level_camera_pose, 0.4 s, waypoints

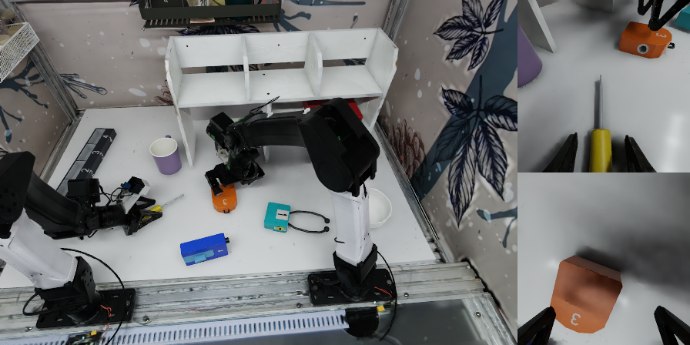R -80 661 514, -21 97 10, 85 13 52, 99. L -301 696 461, 70 50 51, 59 -1 -81, 43. Camera 712, 0 76 65, 100 1 0
R480665378479597510585513552099 L425674365570550551559499419043

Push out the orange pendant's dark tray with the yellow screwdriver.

R477657381452586517563520575100 L425674365570550551559499419042
